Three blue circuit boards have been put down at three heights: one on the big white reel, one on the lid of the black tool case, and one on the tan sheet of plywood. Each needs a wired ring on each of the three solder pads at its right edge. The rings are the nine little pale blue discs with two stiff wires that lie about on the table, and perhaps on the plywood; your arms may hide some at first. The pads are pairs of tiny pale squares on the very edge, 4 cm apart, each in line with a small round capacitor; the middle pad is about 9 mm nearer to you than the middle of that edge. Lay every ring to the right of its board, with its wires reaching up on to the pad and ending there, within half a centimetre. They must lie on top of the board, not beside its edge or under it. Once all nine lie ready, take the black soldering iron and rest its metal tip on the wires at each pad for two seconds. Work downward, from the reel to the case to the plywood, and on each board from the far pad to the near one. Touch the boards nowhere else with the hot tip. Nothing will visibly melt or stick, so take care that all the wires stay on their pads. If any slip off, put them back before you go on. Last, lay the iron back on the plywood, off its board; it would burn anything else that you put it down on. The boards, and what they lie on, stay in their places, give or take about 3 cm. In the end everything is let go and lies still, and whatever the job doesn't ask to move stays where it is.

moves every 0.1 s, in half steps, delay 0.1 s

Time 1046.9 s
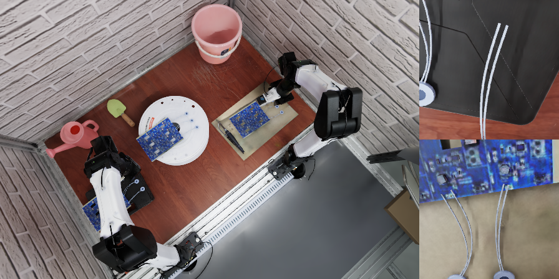C577 R573717345495600498456499590035 L422709267499600507424495565016

L503502486
L503502488
L503500492
L502498496
L500496500
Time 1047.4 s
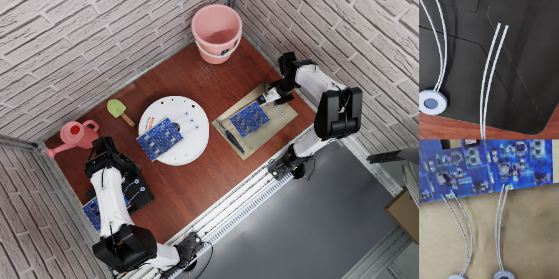C577 R573717345495600498456499590035 L422710265500600504424497564016

L500496500
L500494502
L500494502
L500494502
L500494502
L500494502
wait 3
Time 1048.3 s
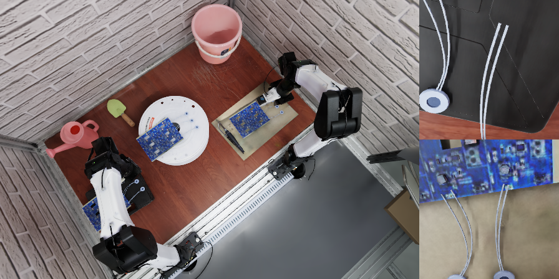C577 R573717345495600498456499590035 L422709265499600504423497564016

hold
L494492498
L490484495498498500500
L481484489496492504500
L471486486495486508500
L467496484493482511500
L463502483491480511500
L467502488495484508500
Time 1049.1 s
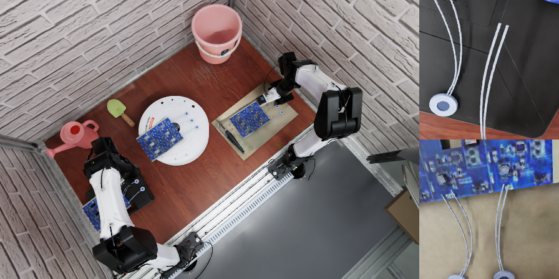C577 R573717345495600498456499590035 L421708263498600501422497562016

L473512492496488506500
L480520495496492504500
L482526497496494502500
L484532497
L484536497
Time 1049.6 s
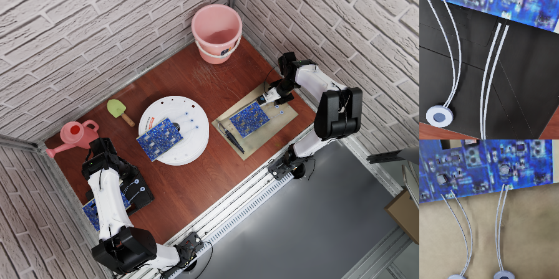C577 R573717345495600498456499590035 L419708262494600499418495557016

L484542497
L484536499
L484534499
L486530499
L486530497
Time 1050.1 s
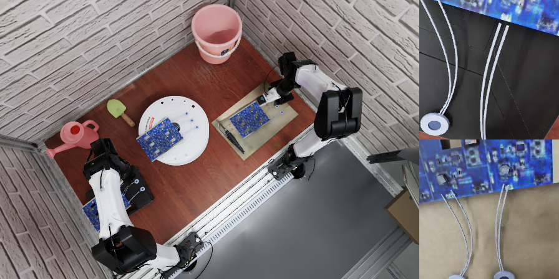C577 R573717345495600498456499590035 L418709262493600499418495557016

L488530495
L488528495
L490524497
L494516498
L498506500
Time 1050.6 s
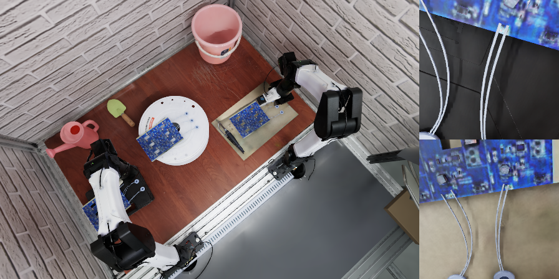C577 R573717345495600498456499590035 L417713261494600498417496556016

hold
hold
hold
L500498500500500500514
L500498500500500500508
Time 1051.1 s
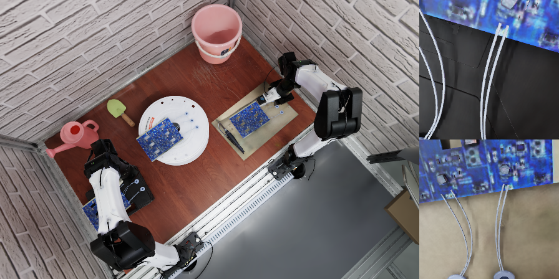C577 R573717345495600498456499590035 L417713262494600498417496556018

hold
hold
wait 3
L500482500
L500466500
L500448500
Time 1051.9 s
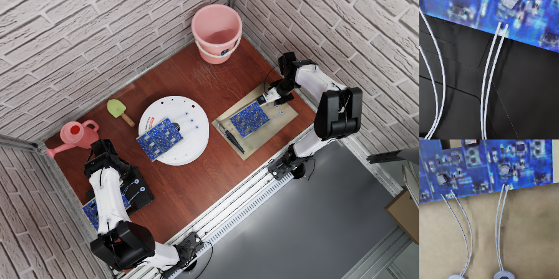C577 R573717345495600498456499590035 L417713261494600497417496556024

L500436500
L495444488500500500512
L492456476500500500512
L490464471500500500507
L492466478
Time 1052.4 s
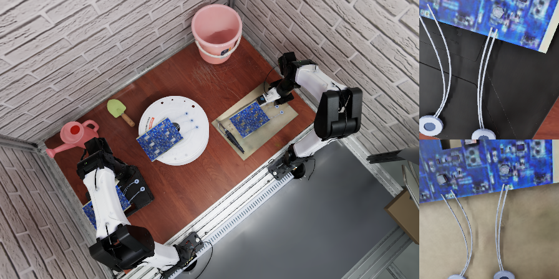C577 R573717345495600498456499590035 L415707261494600497416497555035

L495464482
L497466484
L497468482
L495468482
L497468482
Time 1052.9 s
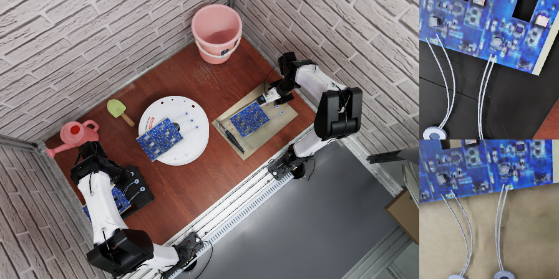C577 R573717345495600498456499590035 L413705258494600497416497554036

L499470482
L501474488
L503476490
L506478494
L506480494
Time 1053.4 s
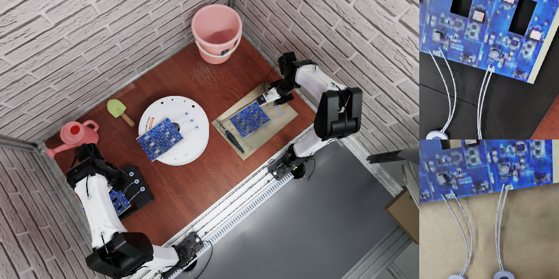C577 R573717345495600498456499590035 L412704256494600497416496554036

L506480494
L506480494
L504482494
L504488496
L502498498
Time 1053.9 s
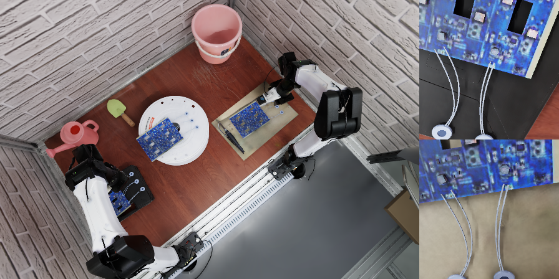C577 R573717345495600498456499590035 L412701256493600498417495555036

hold
hold
hold
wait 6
L527500514504512502512
L554496528508522503512
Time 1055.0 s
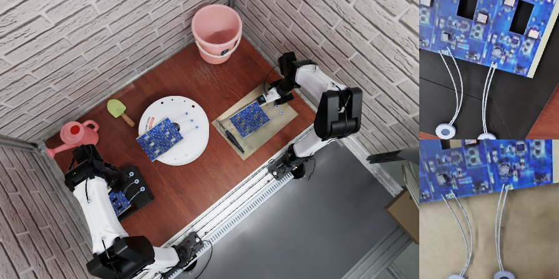C577 R573717345495600498456499590035 L412701255493600498417495556036

L550494526510522503507
L561478542517530509500
L561472546521532511500
L572474549523538512500
L578476554523542512500
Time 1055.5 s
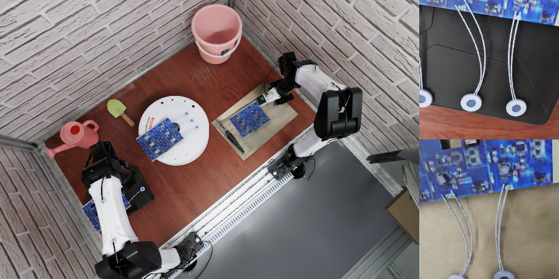C577 R573717345495600498456499590035 L424701259492600502427493568048

L578478554523542514500
L574478555523542514500
L574480555523540516500
L572482555523540518500
L574482557522540520500
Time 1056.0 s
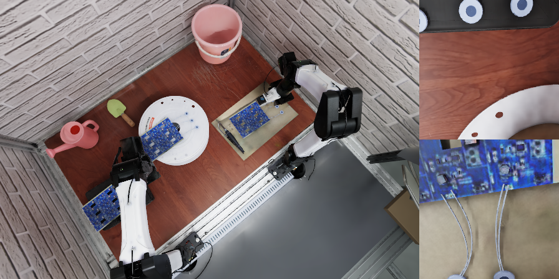C577 R573717345495600498456499590035 L441698266488598514449482584048

L574482557522540520500
L572480557522540520500
L572480555522540522500
L572478555524538522500
L574478555524538524500
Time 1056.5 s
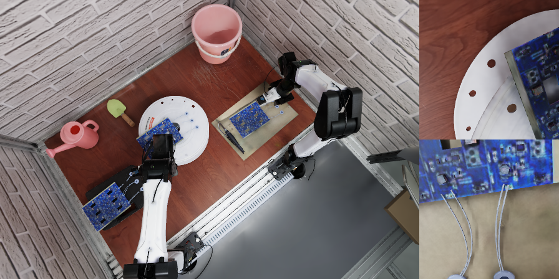C577 R573717345495600498456499590035 L458698274483595525476472593048

L574478557522538524500
L574478557522538524500
L574480559520536527500
L577484563520536527500
L579486566518536529500
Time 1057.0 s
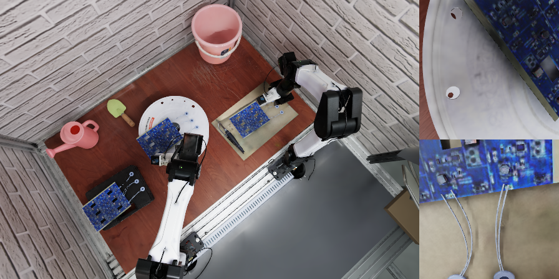C577 R573717345495600498456499590035 L474696280478591536505464593048

L579482568520536529500
L581478568520536529500
L581478566520534529500
L583480566518534531500
L583482566518534531500
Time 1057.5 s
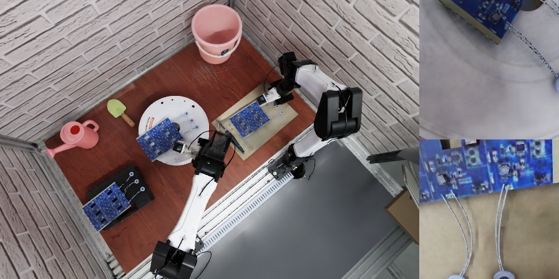C577 R573717345495600498456499590035 L490697288473585546534464587048

L581496562516532531500
L576508559516530531500
L574522557516528529500
L574530557516528529500
L576530557516526527500
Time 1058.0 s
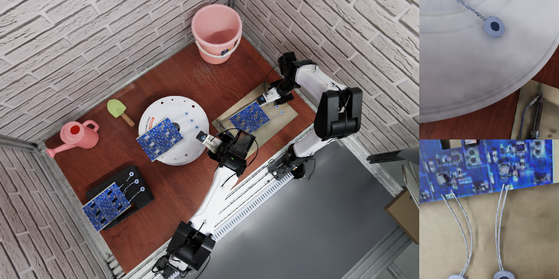C577 R573717345495600498456499590035 L504702295469578554557470576048

L576526557518524525500
L558510548517518517500
L551506544517516515500
L545502541517514515500
L549504543517512515500
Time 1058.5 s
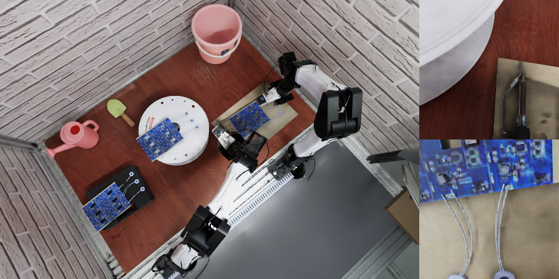C577 R573717345495600498456499590035 L513710300466573559570478568048

L549508535513512513500
L540508527513510509500
L530504524512506505500
L524502522512504503500
L524508520512504501500
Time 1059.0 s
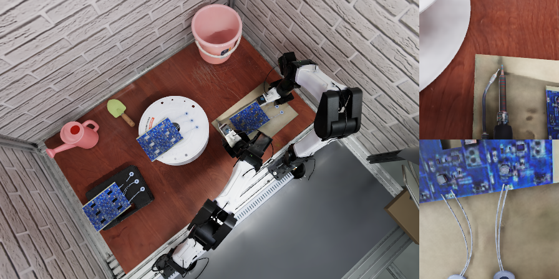C577 R573717345495600498456499590035 L519713304464569563576482562048

L525510518510504501500
L525510518510504501500
L525510514510504501500
L523506514510502499500
L521500513510502499500
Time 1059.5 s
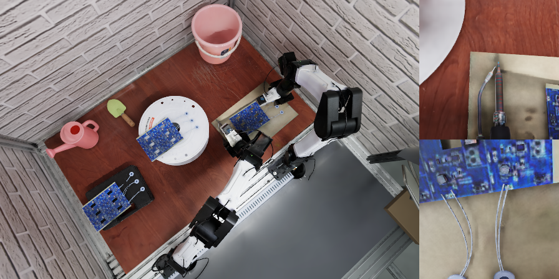C577 R573717345495600498456499590035 L520716305464568564577483561048

L519498513510502499500
L517498511508502499500
L517498511508502499500
L517500511508502499500
L515500509508500499500
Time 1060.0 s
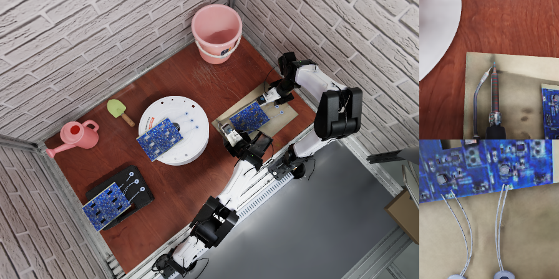C577 R573717345495600498456499590035 L520716305464567565578482561048

L513498507
L506494506
L502492506
L500492504
L500496502
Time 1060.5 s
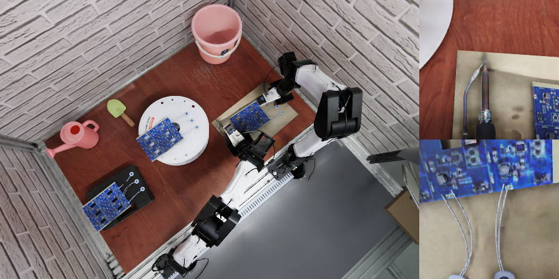C577 R573717345495600498456499590035 L522717306465565567578481560048

hold
hold
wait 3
L494508502
L490516505498502500500
L492528505
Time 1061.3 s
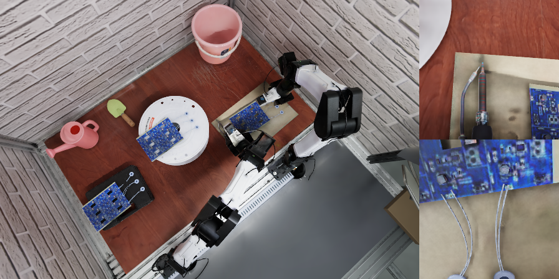C577 R573717345495600498456499590035 L522716307465565568578480560048

L496540500
L494550496
L491550493494502502500
L492546495494502502500
L492540495494502502500
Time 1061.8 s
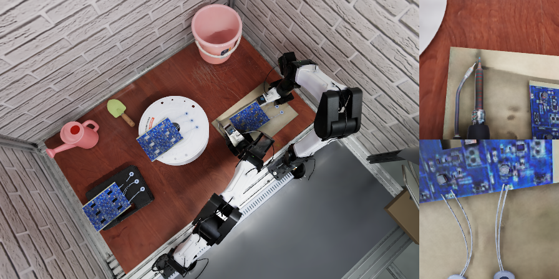C577 R573717345495600498456499590035 L523719307466564569578478559048

L494538494494502502500
L492542495494502502500
L491544493494502502500
L491540493494502502500
L489532493494502502500
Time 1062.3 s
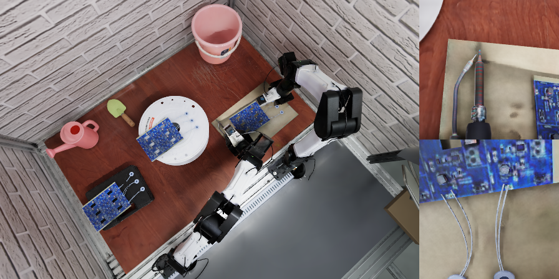C577 R573717345495600498456499590035 L523723308466564569578478559048

L491526493494502502500
L491522493494502502500
L489522493494502502500
L489522493494502502500
L491520493494502502500
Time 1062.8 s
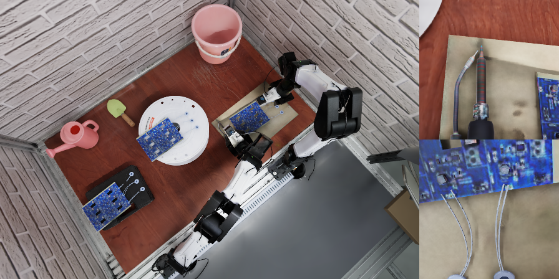C577 R573717345495600498456499590035 L523724307466564569578478559048

L496514496
L498508500
L500504500
hold
hold
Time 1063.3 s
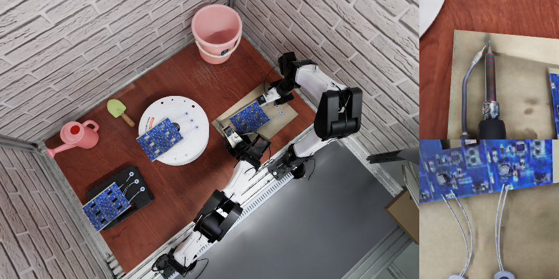C577 R573717345495600498456499590035 L522726307466565568578480559048

hold
hold
hold
L500500500500500500481
L500498500500500500481
L500498500500500500461
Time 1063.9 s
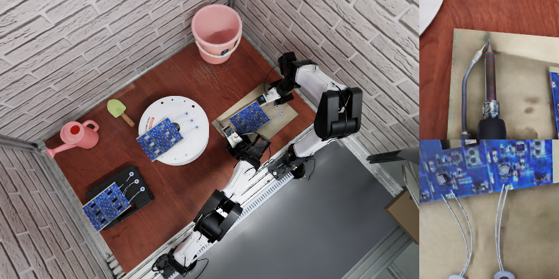C577 R573717345495600498456499590035 L522726307466565568578480559035

L500498500500500500470
L500498500500500500473
L500498500500500500473
L500498500500500500473
L500470500
L500442500
L500442500
L502444502
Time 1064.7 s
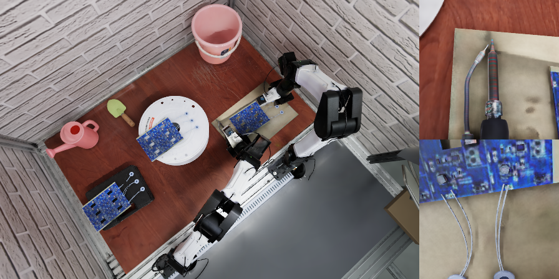C577 R573717345495600498456499590035 L522726306465566567579481559028

L504444506506500498490
L505444508508500497490
L507444508508500495490
L507444510508500495490
L507446512508500495490
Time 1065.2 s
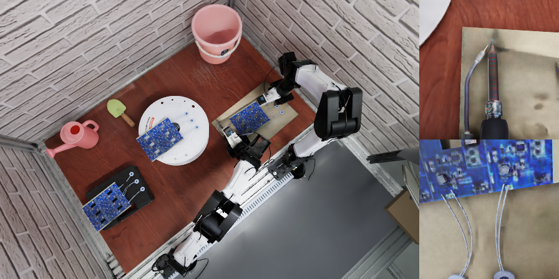C577 R573717345495600498456499590035 L521725305464567565579485559028

L509456513510500495490
L507476510506500498490
L502496502
L500508500
L500508498
